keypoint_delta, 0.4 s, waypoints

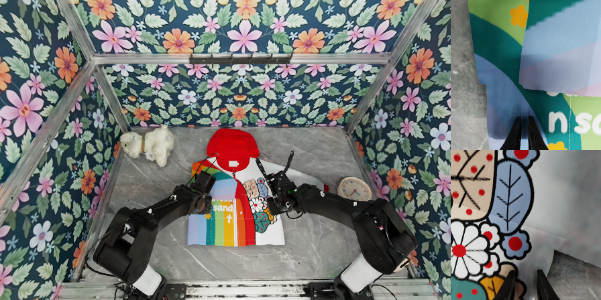R 199 876 397, -10 94 32, 95 0 31, 24. L -100 870 389, 0 95 32, 100 1 -2, 8. Camera 902, 0 79 61, 100 0 0

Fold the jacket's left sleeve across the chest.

R502500503524500511479500494 L503506506528496513466496510
